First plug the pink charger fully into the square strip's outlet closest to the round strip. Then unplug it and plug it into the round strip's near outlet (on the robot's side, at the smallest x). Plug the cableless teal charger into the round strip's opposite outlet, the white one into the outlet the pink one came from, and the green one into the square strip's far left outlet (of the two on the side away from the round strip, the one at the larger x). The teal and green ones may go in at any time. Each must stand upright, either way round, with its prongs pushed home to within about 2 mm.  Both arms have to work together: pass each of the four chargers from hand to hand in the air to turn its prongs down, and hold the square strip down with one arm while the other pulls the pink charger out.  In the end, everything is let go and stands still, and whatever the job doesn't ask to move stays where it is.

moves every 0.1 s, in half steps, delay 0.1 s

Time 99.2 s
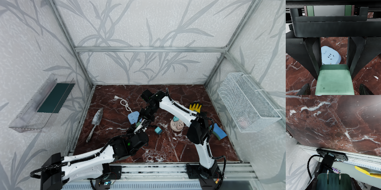C551 R499677332447577464583538460040 L498674328517551584584538460061

hold
L500500500500500500466
L500500500500500500466
L500500500500500500482
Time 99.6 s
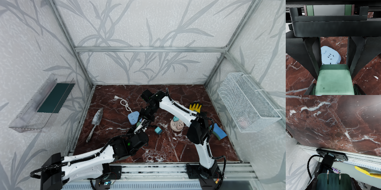C551 R499678332447577464583538460040 L498674328517551584584538460042

L500500500500500500488
L500500500500500500488
L500500500500500500488
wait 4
R500500500500500500523
R500500500500500500523
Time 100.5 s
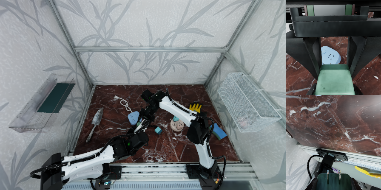C551 R499678332447577464583538460042 L498675328517551584584538460040

R498500500500500500516
hold
hold
hold
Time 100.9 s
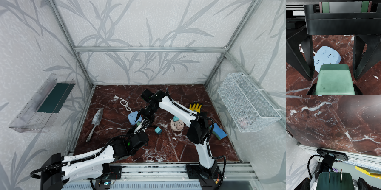C551 R499677332447577464583538460061 L498675328517551584584538460040

R517482510
R534460523
R539454524
R547464529501504494511
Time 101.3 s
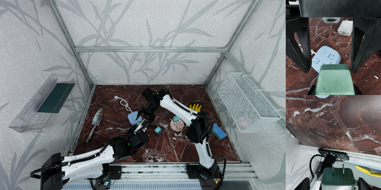C551 R500674335446577466582539459061 L498675328517551584584538460040

R551482531501508488511
R551514543504516478506 L493500513491490495490
R550536557509522473500 L488504523481480492490
R536538543508520477500 L490502521481480492490
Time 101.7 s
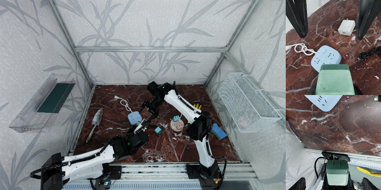C551 R507670343447580472581537455072 L497675329515553584584537461040

R533544547508522475500 L494498521477478488490
R532552557512526475500 L490500521472476485490
R527548552510524479500 L490500519475478486490
R530552561512528477500 L490504517473476487490
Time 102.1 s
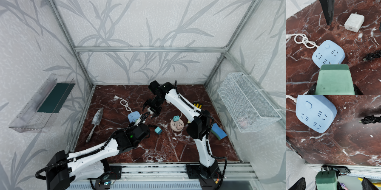C551 R512675350454587481579531447072 L495676334507561579590530469040

R533556567514530475500 L489506515471474487490
R528550558510526477500 L491504515475478488490
R530552563512528477500 L489506515473476489490
R533552569514530475500 L485508516471474487490
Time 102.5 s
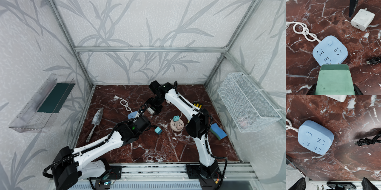C551 R516682358461592490575525439072 L493677338502570571595521477040

R528538559514526479500 L489504515475478488490
R531538567516528478500 L487504515473476489490
R533538573518530476500 L487506513469474489490
R528532563518526480500 L491504511473478491490
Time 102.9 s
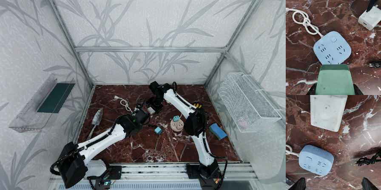C551 R520689366471596499569520431072 L491678342497578562598514486040

R533538567518528478500 L487508513471474489490
R535540569518530474500 L485510512467472487490
R533538565516528476500 L482508520462466486490
R532534555514526479500 L482508520460464486490
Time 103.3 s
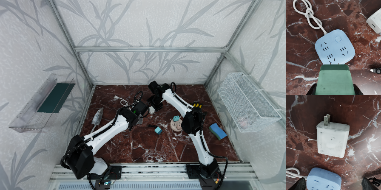C551 R523695376481598509562519424072 L489678347494586551600507499040

R527520531509518485500 L483510516456464486490
R518504520507510491500 L483512512456464486490
R511496513506506495500 L483512510454464484490
R509498511506504495500 L480514504454464484490
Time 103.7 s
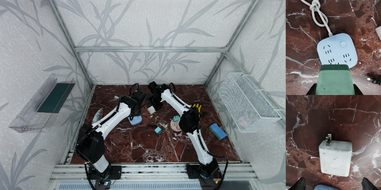C551 R525698380487598513557518420072 L487679355493594534599501516040

R509500509504504496500 L482512504452464487490
R509500507504504496500 L482512502452464487490
R507500507 L486518497455468488490
R504502504 L487526489459472490490
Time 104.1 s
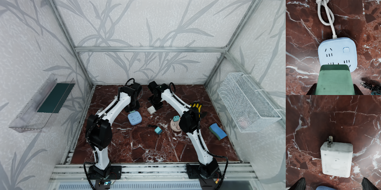C551 R526698381489598514556518419072 L484681362497598517594497534040

R502502504 L492522477467482493490
L497522472476488496490
L499520472482492498490
L500522478486494499490
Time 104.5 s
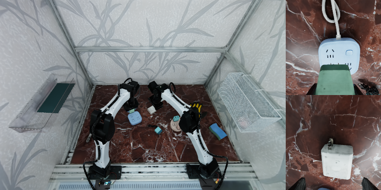C551 R526698381490598515556518419072 L483685363500600506591497542040

L496528480486494501490
L496528482488494501490
L496528484488494501490
L496530484488496501490
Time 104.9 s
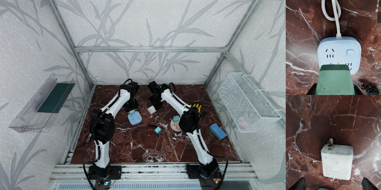C551 R526698381490598515556518419072 L483687362501600505590497543040

L496530484488496501490
L496526484488496503490
L496520484490496503490
L496514484490496503490
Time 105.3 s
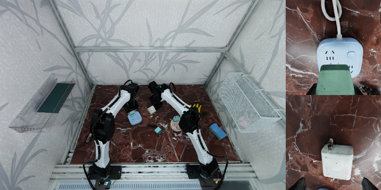C551 R526698382490598515556518419072 L483689362501600504590497543040

L496512482490496503490
L496510482490496503490
L494510482490496503490
L496510482490498503490
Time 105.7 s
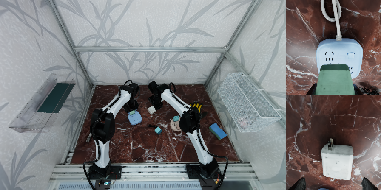C551 R526698382490598515556518419072 L483689363501600505590497544040

L496510482490498503490
L497506486492500501490
L499504490
L500500496
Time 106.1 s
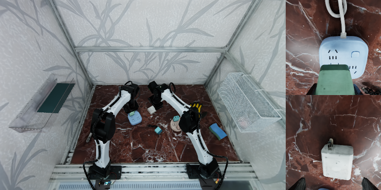C551 R526698382490598515556518419072 L483691361500600501589500545040

hold
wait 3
L498504502
L496510504504500500490
L497516506
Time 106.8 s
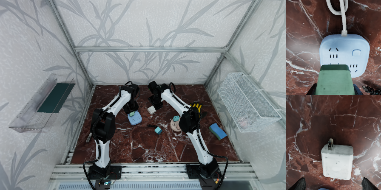C551 R526698382490598515556518419072 L483691360500600499589500545040

L497514508506500497490
L501508514508500497490
L501508514508500497490
L503502514508500497490
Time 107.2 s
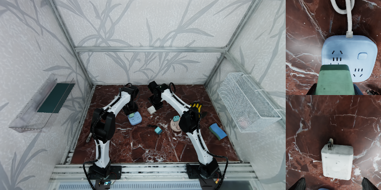C551 R526698382490598515556518419072 L482695359500600498589501545040

L503498512508502497490
L503494512508502497490
L503494510506502497490
L501494510506502497490
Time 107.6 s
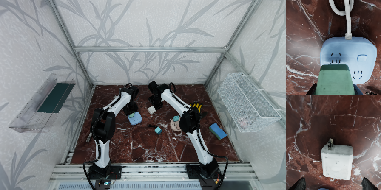C551 R526698381490598515556518419072 L482695360500600499589500545040

L501492510506502497490
L501492508
L501494506
L502494504
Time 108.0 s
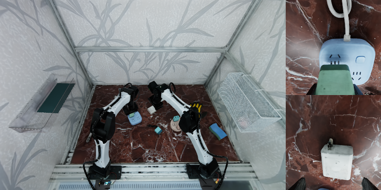C551 R527698381490598515556518419072 L482695361501600500589499545040

L502494502
L500494500
L500494500
L500494498
L500494498
L500494500
L500494500
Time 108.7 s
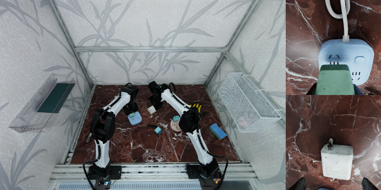C551 R526698381490598515556518419072 L482695361501600501590499544040

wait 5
L500504500
L500508500498500502490
L500512498
L500516498496500502490
L500520498494500503490
L500522498494500503490
L500522498494500503490
L500522498494500503490
L500522498494500503490
L500522498494500503490
L500522498494500503490
L500520498
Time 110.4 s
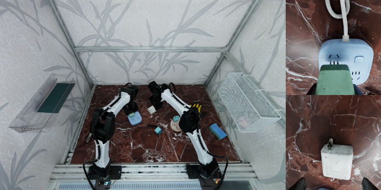C551 R526698381490598515556518419072 L482695361501600501590499544040

L500512498
L500506500
hold
hold
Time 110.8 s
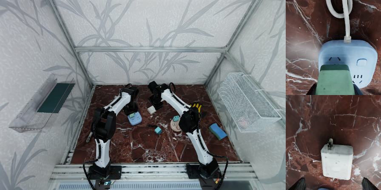C551 R526698381490598515556518419072 L482697361500600499590500545040

L498512496498500502490
L497520494496500502490
L497528492494500503490
L495532490492500503490
L495538488490500505490
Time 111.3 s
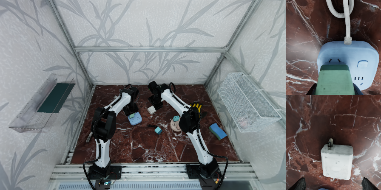C551 R526698381490598515556518419072 L482699361500600499590500544040

L494546484488500505490
L494550482488500505490
L492552483486500505490
L492544485488500505490
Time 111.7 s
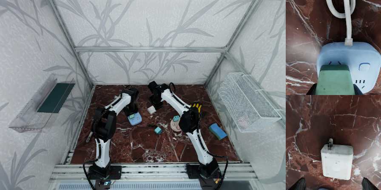C551 R526698381490598515556518419072 L482700360500600498590501544040

L492542485488500505490
L494542484488500505490
L494542482488500505490
L497522494494500503490
L500500504502500500490
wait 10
R502524500 L500502500500500500527
R502548502500498500500 L500502500500500500527
R500562504 L500472498500500500518
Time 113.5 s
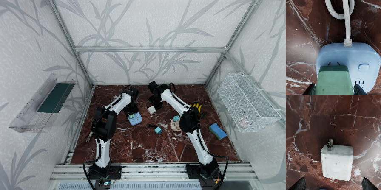C551 R527701381490599514556517419072 L482700361501600499590500544056

R493546513504498504500 L498440496
R488520519509498505500 L498438498
R490522517509498505500 L504420498504500496500
R493532513 L507414489503502494500
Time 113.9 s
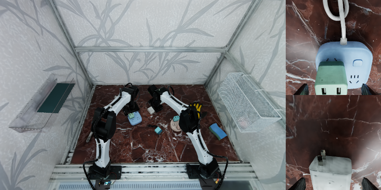C551 R527708381491599514556517419072 L482696362501600500590499545065

R495530507 L518404482511502485500
R495518507 L530396483519504474500
R496514504 L540392480527504465500
R500514500 L548398479530506459500
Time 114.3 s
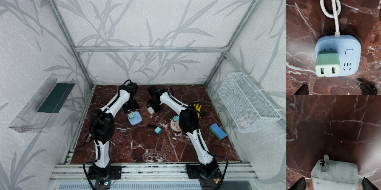C551 R526710383489598515556519419072 L484686361507600505589492544065

R500514500 L543428486523506468500
R502514498 L543438492523506468500
R500510500 L544442496523506470500
R500506500 L542440494523504470500
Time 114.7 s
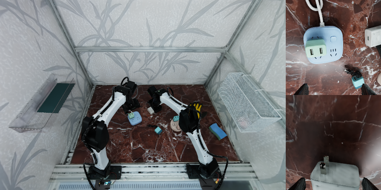C551 R526711383489598515556519419072 L488678358520597514588476541065

R500502500 L536440498521504474500
L532440501522502476500
L530448499520502478500
L528452497518502478500
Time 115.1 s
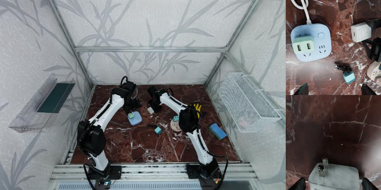C551 R526712383489598515556519419072 L492674358529594520586466537065

L526448497516502480500
L526446499516502480500
L524448500516502480500
L526450495516502480500
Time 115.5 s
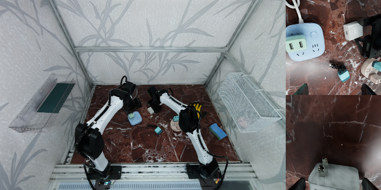C551 R526712383489598515556519420072 L494671357534591524584459535065

L522454496514502482500
L518456498513502485500
L514460501513502489500
L512464499511502489500
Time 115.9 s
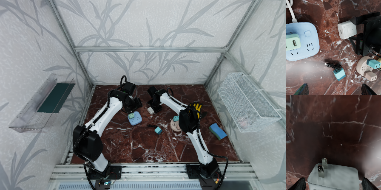C551 R526712383489598515556518419072 L495670357538589526583455533065

L512466497509500491500
L512464497509500491500
L510468499509500491500
L506478501505500493500
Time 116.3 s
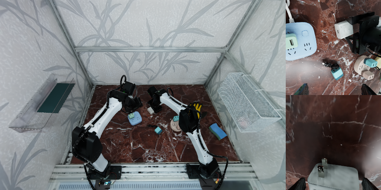C551 R526712383489598515556518419072 L496667357540587528582452532065

L504490502
hold
hold
hold
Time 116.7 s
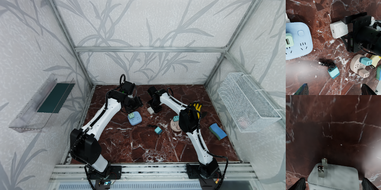C551 R526712383489598515556518419072 L497665357542586530581450531065

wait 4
R500498500500500500467
R500498500500500500467
R500498500500500500483
R500498500500500500485
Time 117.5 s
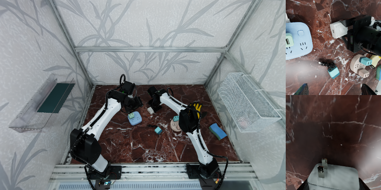C551 R526712383489598515556518419055 L497665357542586530581450531065

R500498500500500500484
R500498500500500500484
R500468500 L502500500502502500488
R498438500 L504496500504502498488
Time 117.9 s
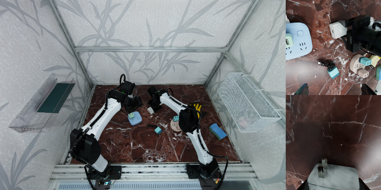C551 R526712382490598515556518419055 L497665357542586530581450531063

R496434502 L506496499504502496493
R491428493495500509490 L508492497505502493500
R491440473485500512490 L510488495505502491500
R483442455476500524490 L511486493507502491500
